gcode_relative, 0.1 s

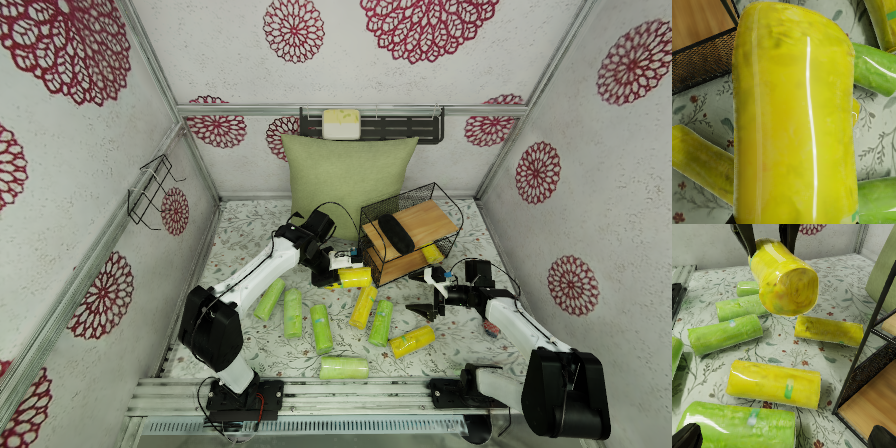R 233 -161 157, 23 93 -29, 97 -25 -3, 93. L 270 53 173, 1 -48 -88, -100 -3 1, 42. Camera -115 61 898, 63 -1 -78, -1 -100 0

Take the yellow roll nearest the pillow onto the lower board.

T1 G91 G1 X-6.1 Y6.1 Z2.9 A0.6 B0.1 C1.0 S93.1
T2 G91 G1 X-9.1 Y-11.4 Z2.5 A0.0 B0.0 C-1.4 S0.0
